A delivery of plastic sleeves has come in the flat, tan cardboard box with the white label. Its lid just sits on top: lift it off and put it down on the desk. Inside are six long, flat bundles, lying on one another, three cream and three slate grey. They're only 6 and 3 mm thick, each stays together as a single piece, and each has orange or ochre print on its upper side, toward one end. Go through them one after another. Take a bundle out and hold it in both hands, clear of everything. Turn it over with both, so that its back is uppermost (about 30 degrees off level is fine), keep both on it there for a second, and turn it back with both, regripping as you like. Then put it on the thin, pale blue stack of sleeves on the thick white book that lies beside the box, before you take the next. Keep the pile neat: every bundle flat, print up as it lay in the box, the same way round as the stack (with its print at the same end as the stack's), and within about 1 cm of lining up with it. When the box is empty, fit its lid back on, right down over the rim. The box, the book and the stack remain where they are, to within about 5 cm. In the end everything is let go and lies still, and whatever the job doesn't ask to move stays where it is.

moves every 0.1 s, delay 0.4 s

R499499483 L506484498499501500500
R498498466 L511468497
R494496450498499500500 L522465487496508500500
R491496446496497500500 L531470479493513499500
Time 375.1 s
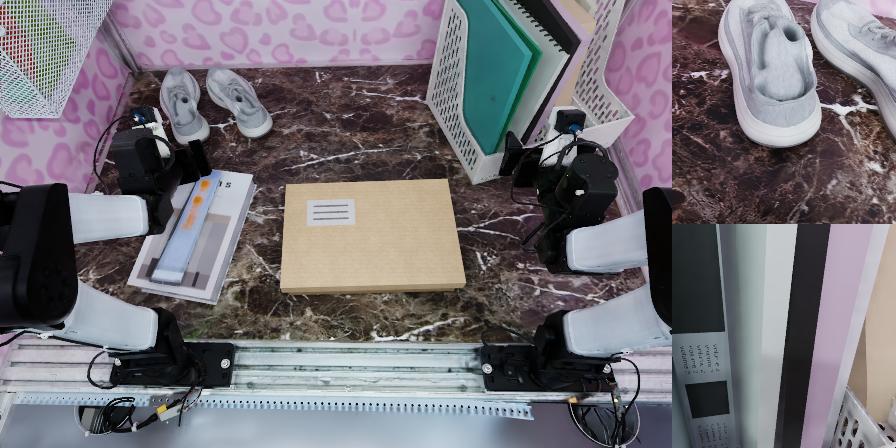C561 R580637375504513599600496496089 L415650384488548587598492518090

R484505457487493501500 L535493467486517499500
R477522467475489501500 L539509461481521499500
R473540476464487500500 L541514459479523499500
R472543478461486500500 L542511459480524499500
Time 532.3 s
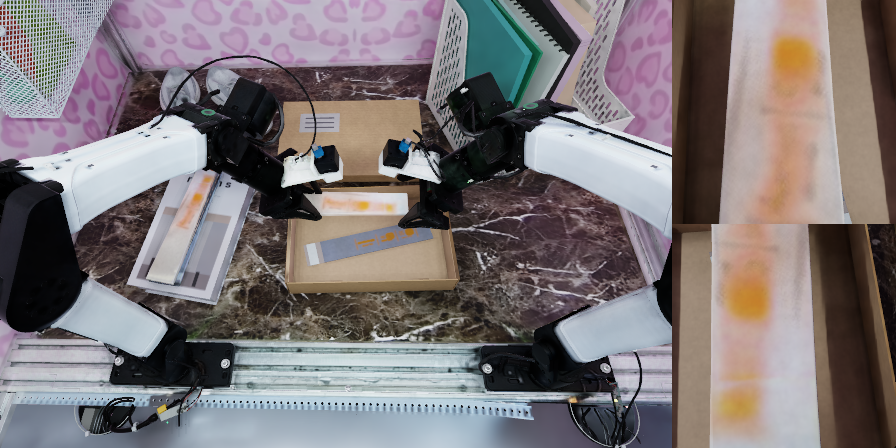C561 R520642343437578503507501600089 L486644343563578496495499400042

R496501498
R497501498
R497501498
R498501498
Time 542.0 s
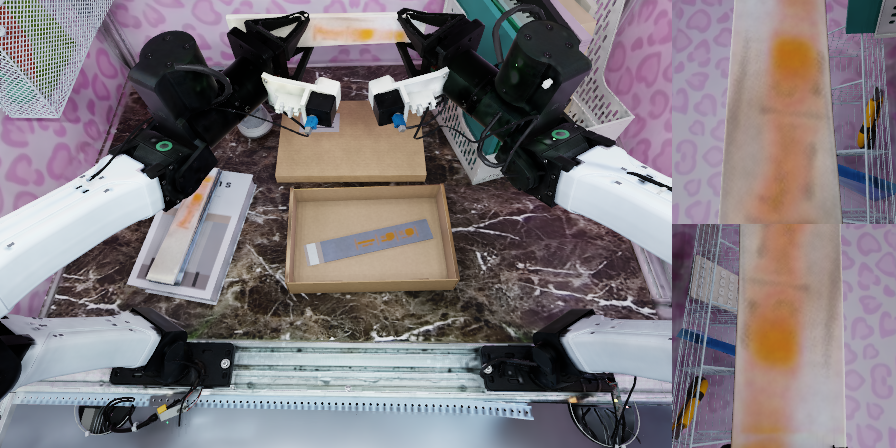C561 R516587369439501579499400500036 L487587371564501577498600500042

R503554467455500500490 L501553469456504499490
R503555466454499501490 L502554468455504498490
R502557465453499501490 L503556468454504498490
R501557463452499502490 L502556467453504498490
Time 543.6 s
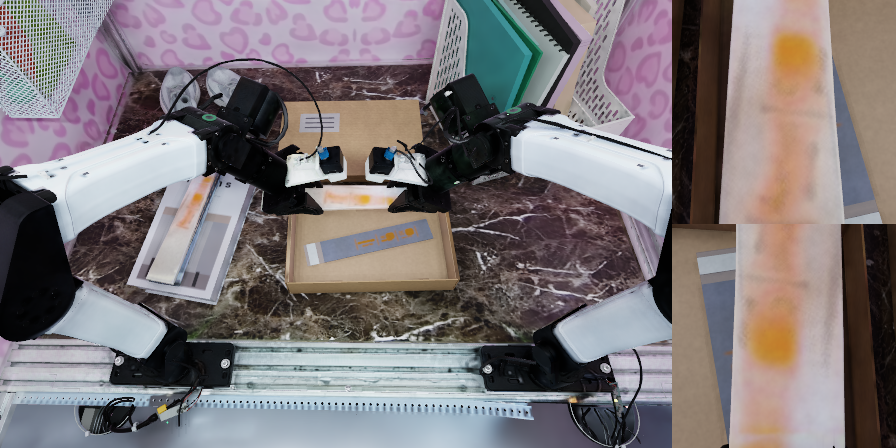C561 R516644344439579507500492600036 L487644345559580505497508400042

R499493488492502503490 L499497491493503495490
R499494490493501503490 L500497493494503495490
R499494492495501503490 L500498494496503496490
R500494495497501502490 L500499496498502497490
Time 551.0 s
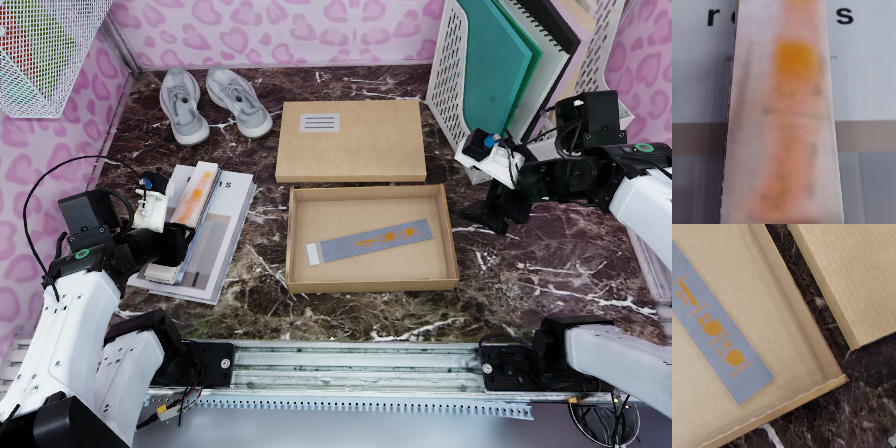C561 R546635343442572537542488590089 L422658343515574565598500478042

L502501500
L502501499
L502501499
L502501499
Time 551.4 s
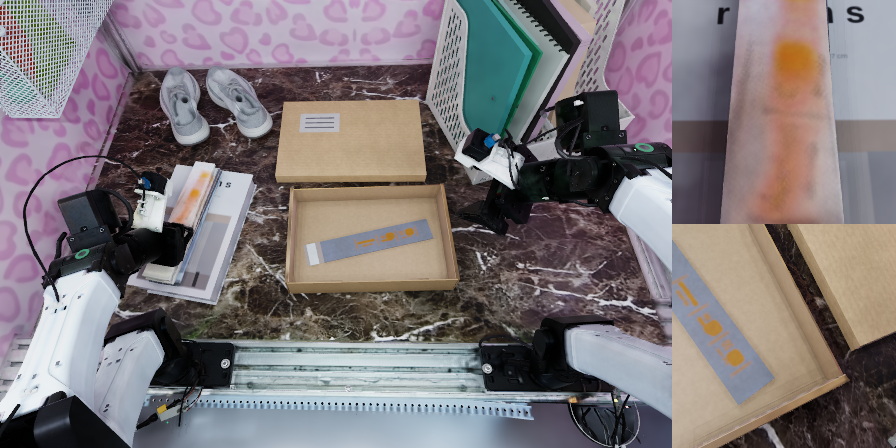C561 R546635343442572537542488590089 L421658343513575565598501479042

L502501499
hold
L501501499499501500527
L501501499499501500527
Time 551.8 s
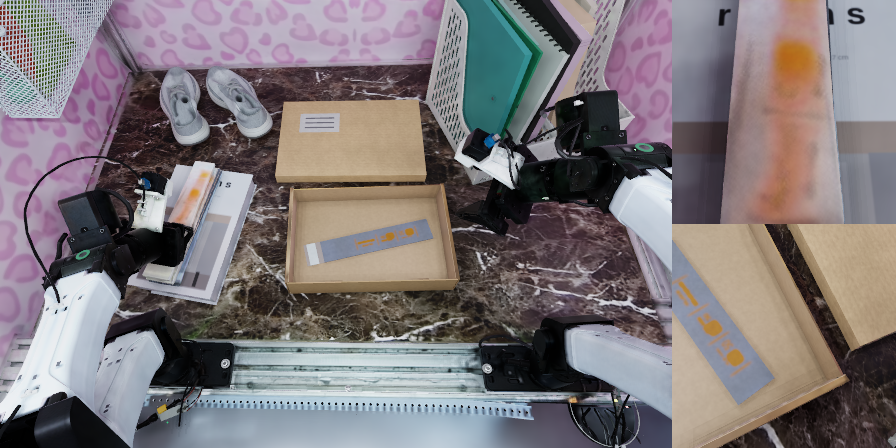C561 R546635343442572537542488590089 L421658343513574566598501479042

L501501499499501500518
hold
hold
hold
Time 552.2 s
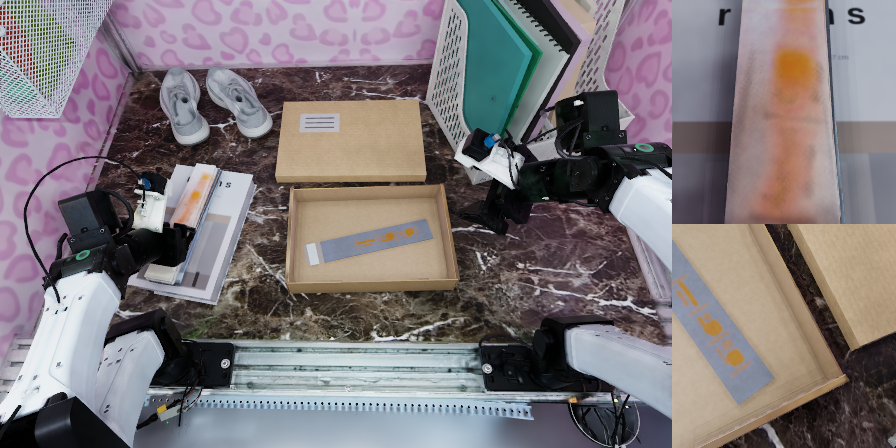C561 R546635343442572537542488590089 L421658343513574566598501479067

L501490500507501502500
L500480501515501505500
L505472501519503507500
L509467502520504508500
L525475501508511505500
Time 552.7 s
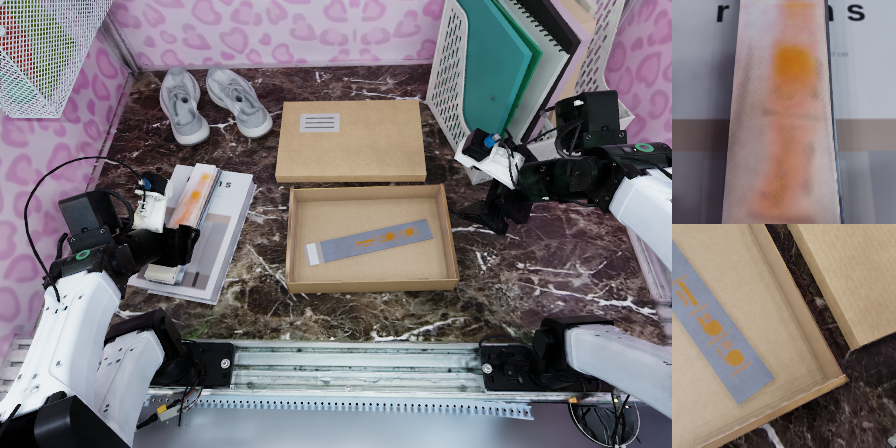C561 R546635343442572537542488590089 L421658342513575565598501479067

L538486499497516502500
L543488498490517501500
L541482501490516502500
L539480502490515502500
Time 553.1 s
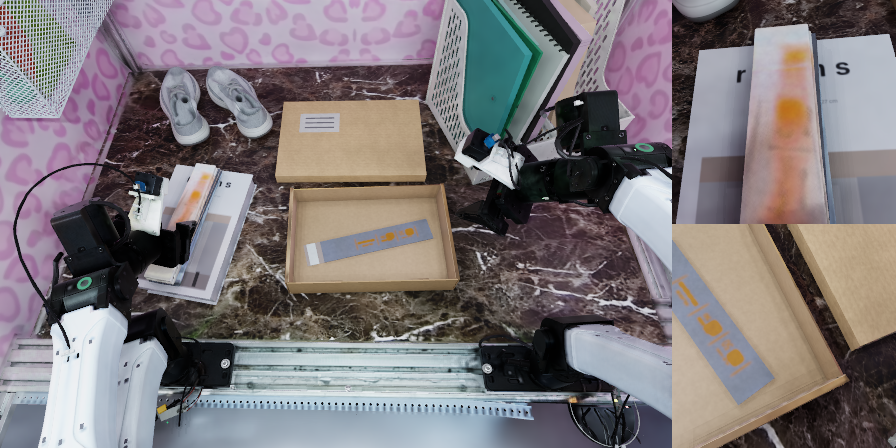C561 R546635343442572537542488590089 L425648343513559579596513474067

L539481502490514502500
L540483502491514502500
L542483502492515502500
L543486503493516501500
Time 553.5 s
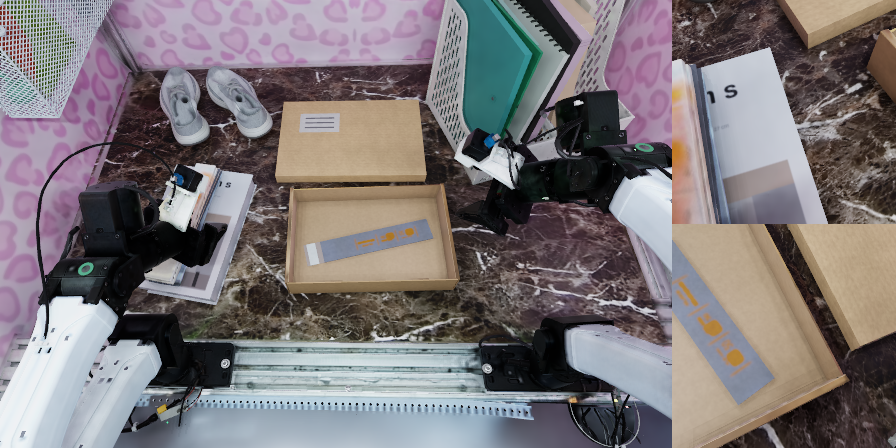C561 R546635343442572537542488590089 L440646341530568567587510451067

L545487503495517501500
L548490503497519501500
L551492503499521500500
L554492504501522499500
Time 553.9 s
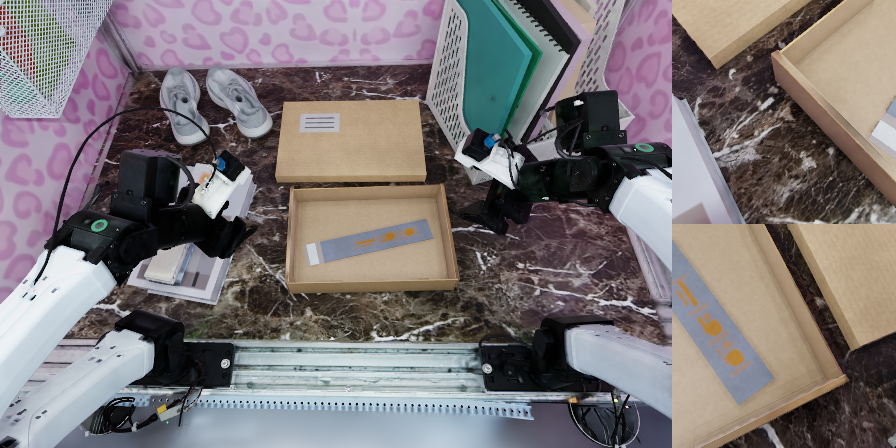C561 R546635343442572537542488590089 L456643339542576550573504432067

L556491506503523498500
L559490507504524497500
L559490508504524497500
L553490507504522496500
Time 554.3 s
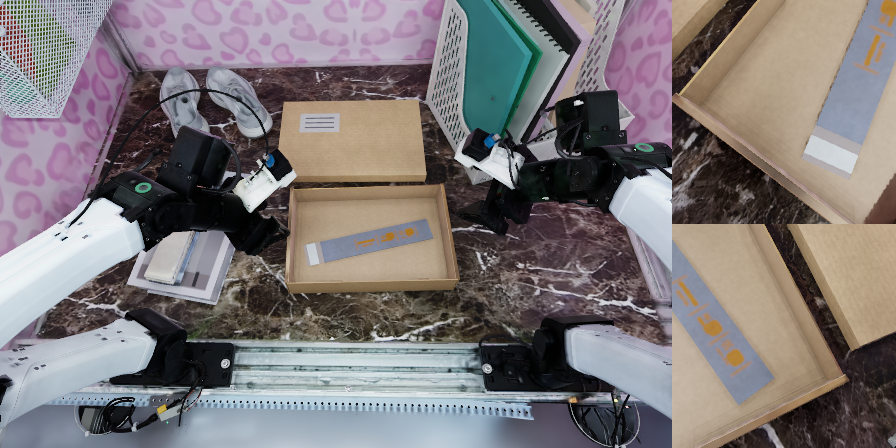C561 R546635343442572537542488590089 L470644338547582531556499417067

L547490506504520496500
L531490504504513496500
L519489504504508496500
L510489504503504496500
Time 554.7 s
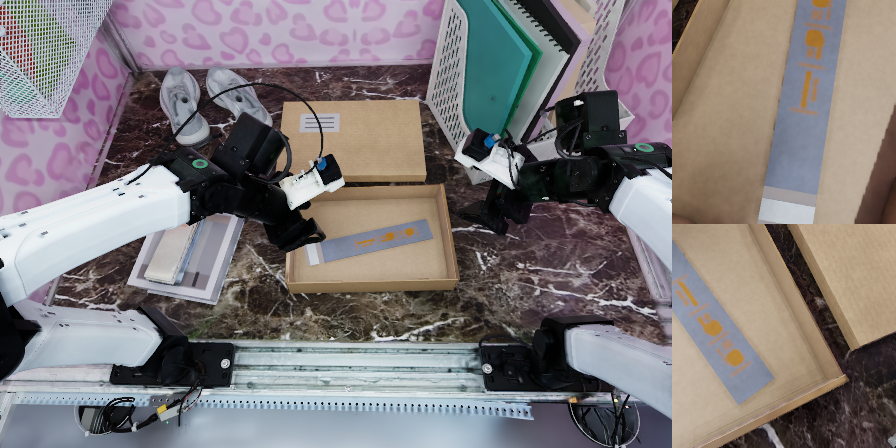C561 R546635343442572537542488590089 L487646337552584517534497406067

L508490504503502497500
L507490505503502497500
L507490505503501497500
L506491504502501497500
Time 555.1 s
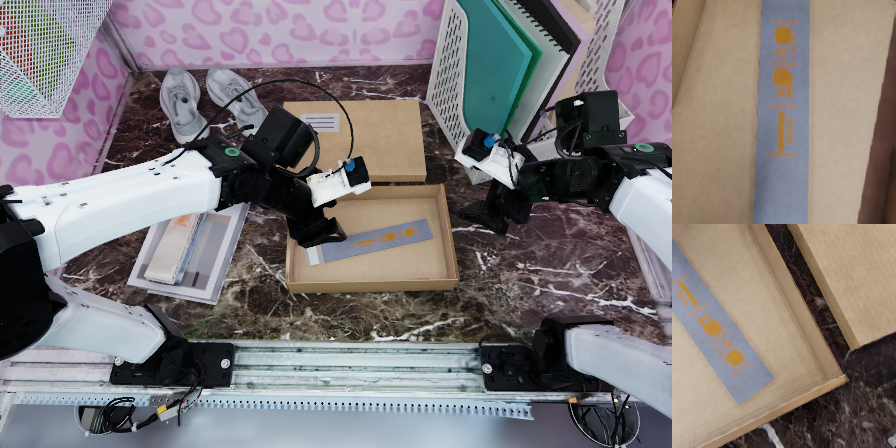C561 R546635343442572537542488590089 L495646337555583511522498403067

L504495502
L502498501
hold
hold
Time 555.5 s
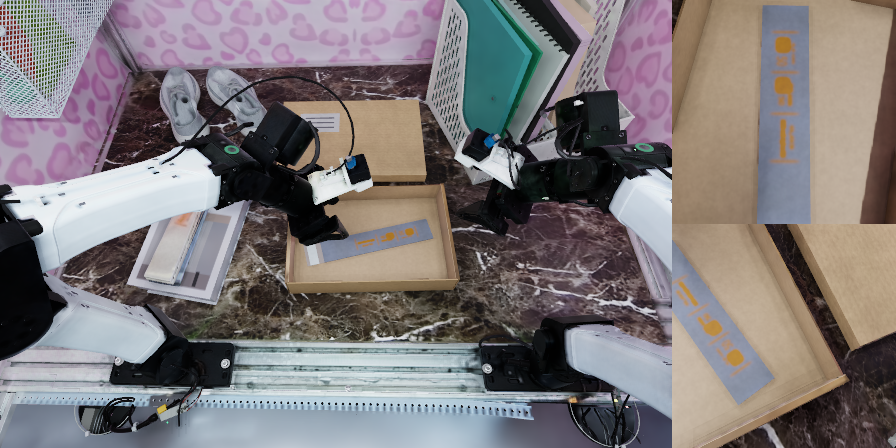C561 R546635343442572537542488590089 L496644338557582511521499402067

hold
L505514501503500497500
L509529503505500494500
L512543502507500492500
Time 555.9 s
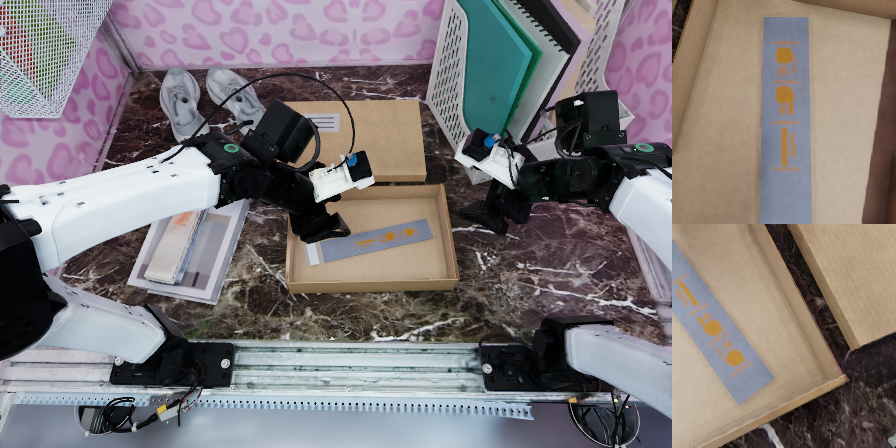C561 R546635343442572537542488590089 L497643338558581511520499402067

L509537502505500493500
L512531506505499492500
L514526509506498492500
L512530506505498493500
L508526502503499495500
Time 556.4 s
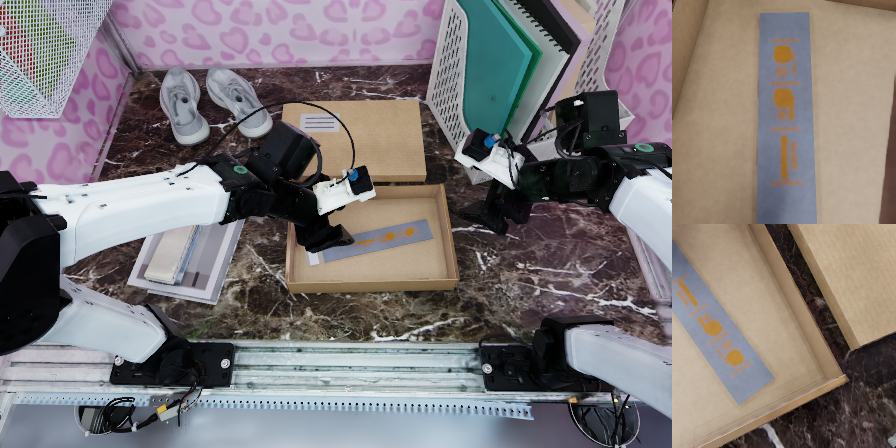C561 R546635343442572537542488590089 L498653337560579513519502402067

L504520503501498497500
L503515504499498499500
L500517501497498501500
L498518498496498503500
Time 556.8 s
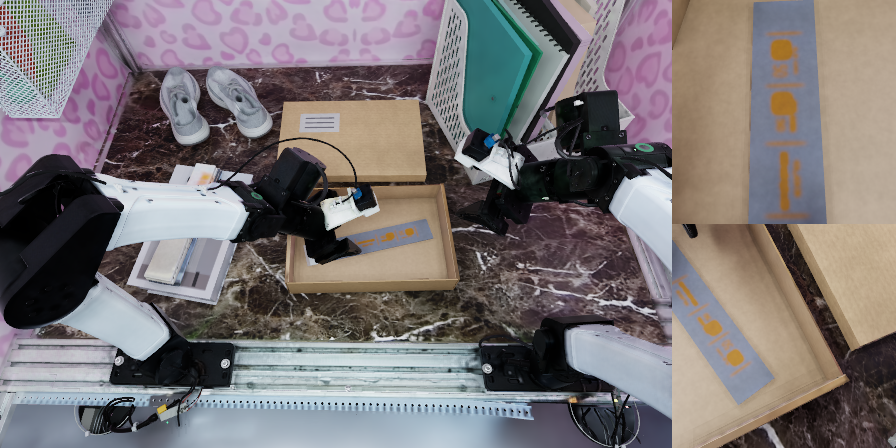C561 R546635343442572537542488590089 L501663338564575515519504402067

L498514499496498502500
L499510499497499502500
L499509500497499502500
L499509500497499502500
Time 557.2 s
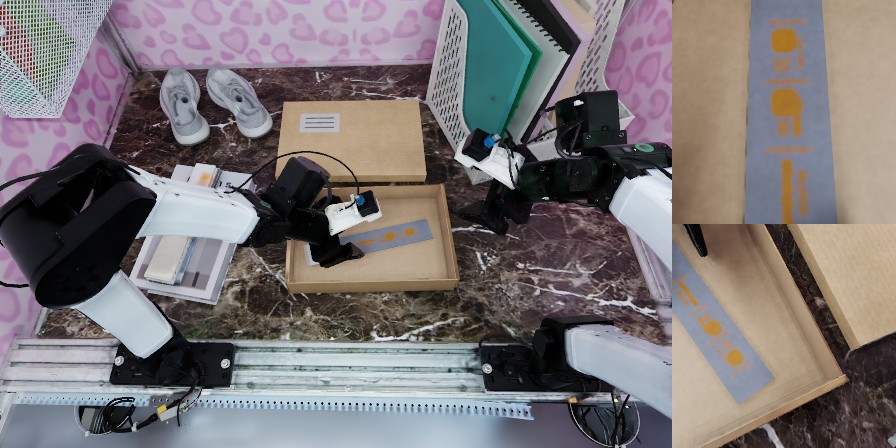C561 R546635343442572537542488590089 L502669339564575515519503402067

L498511499497499502500
L497510498497499502500
L498507498498498501500
L498505499
